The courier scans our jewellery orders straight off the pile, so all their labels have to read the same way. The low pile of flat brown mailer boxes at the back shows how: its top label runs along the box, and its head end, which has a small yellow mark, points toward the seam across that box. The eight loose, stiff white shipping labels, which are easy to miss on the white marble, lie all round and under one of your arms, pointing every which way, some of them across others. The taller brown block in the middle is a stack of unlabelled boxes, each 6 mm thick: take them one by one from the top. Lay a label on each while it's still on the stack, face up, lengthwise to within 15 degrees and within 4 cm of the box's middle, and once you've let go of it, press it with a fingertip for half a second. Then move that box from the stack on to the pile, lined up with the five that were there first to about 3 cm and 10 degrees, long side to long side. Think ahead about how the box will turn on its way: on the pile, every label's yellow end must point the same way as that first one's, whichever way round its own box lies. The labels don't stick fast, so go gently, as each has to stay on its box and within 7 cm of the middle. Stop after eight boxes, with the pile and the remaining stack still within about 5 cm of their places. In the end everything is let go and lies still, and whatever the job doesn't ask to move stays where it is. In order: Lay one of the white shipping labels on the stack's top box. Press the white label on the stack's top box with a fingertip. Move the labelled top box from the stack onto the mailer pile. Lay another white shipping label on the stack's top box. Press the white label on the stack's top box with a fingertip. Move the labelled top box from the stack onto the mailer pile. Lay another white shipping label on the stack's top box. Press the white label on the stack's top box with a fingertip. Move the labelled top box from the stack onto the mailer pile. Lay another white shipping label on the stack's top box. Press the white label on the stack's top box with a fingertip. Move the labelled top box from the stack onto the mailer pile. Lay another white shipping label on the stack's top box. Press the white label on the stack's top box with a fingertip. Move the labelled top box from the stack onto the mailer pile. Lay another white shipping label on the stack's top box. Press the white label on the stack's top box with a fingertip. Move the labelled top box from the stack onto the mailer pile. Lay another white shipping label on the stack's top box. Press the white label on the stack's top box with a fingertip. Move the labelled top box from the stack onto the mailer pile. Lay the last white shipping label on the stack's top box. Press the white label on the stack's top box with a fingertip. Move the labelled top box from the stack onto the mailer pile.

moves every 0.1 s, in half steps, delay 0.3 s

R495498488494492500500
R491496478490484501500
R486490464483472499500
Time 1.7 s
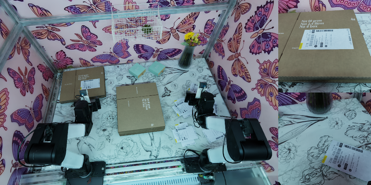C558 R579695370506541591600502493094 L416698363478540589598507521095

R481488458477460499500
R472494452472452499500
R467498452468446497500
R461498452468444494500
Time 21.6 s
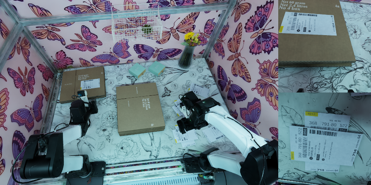C558 R560697314499600499592502539094 L421700359497551586599487511049

R500524494497440500500
R500526494499440501500
R500528494497440500500
R500528492497438500500
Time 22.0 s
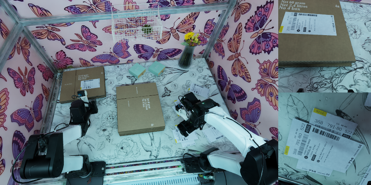C558 R560699314499600499578501563094 L421700359497551586599487511049

R499526493497438500500
R499528493497438500500
R500528492497440500500
R500530492497440500500
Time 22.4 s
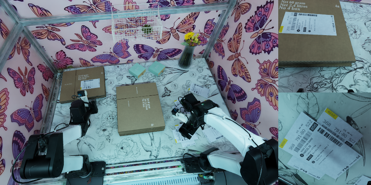C558 R560701314499600500560501580094 L421700359497551586599487511049

R500530492494440500500
R499528490494440500500
R499528490494440500500
R500530489494440500500
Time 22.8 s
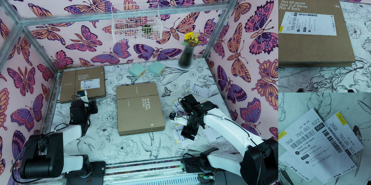C558 R560703314499600501533500594094 L421700359497551586599487511049

R500532489494440500500
R500532489494438500500
R500532489494446500500
R502530487493454498500
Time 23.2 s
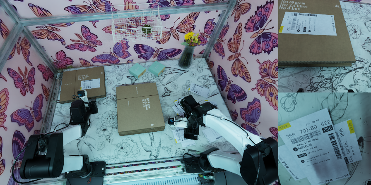C558 R560705314499600501509499600094 L421700359497551586599487511049

R501530486493470498500
R501532486493480498500
R501532486494488500500
R501532486494494500500
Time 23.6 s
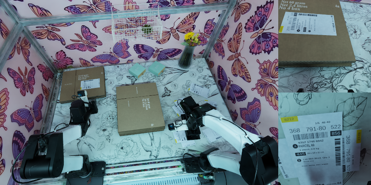C558 R560707314500600501487499599094 L421700359497551586599487511049

R502526487493496501500
R501522486492496500500
R501518486492496500500
R502518485492498500500
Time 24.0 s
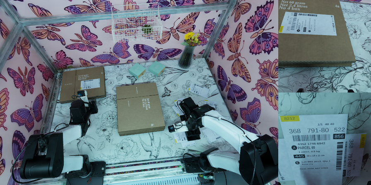C558 R560709314500600501484499599094 L421700359497551586599487511049

R502516485493498501500
R501516486493498501500
R501514486494498500500
R498510489
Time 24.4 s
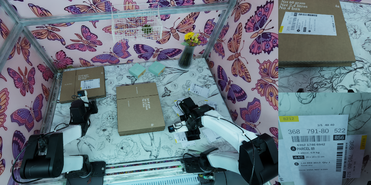C558 R560709314500600501483499599094 L421700359497551586599487511049

R496504493
R497502497
hold
hold
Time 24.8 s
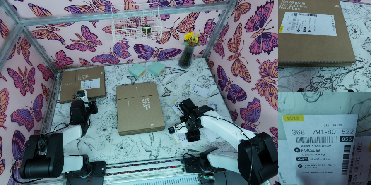C558 R561711312501600499483502598094 L421700359497551586599487511049

R497510497
R496522496
R496528496
R496528498
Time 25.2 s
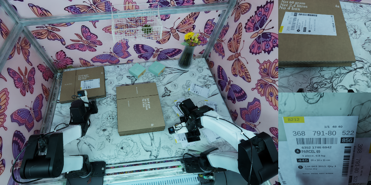C558 R560712312500600498482502598094 L421700359497551586599487511049

R496522504
R495522507
R495520507
R494520505
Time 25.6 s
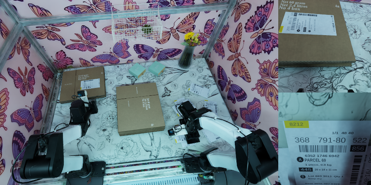C558 R561716311501600497482503598094 L421700359497551586599487511049

R494518505
R496514504
R497512503
R497508503
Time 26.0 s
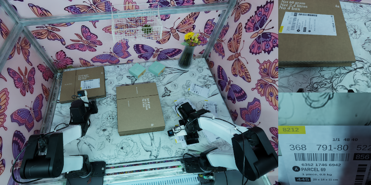C558 R560718311500600497482503598094 L421700359497551586599487511049

R497506503
R497502503
R497500503
R497498503501500501495
R496496504501500501495
R496496504501500501494
R497496503500500500494
R499496501500500500494
R497496500500500500494
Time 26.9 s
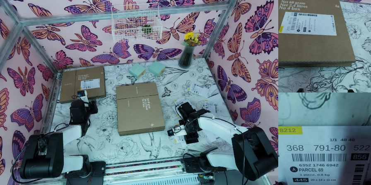C558 R560718311500600498482502598088 L421700359497551586599487511049

R497496500499500501494
R497496500499500501494
R499496501500500500494
R500496500500500500494
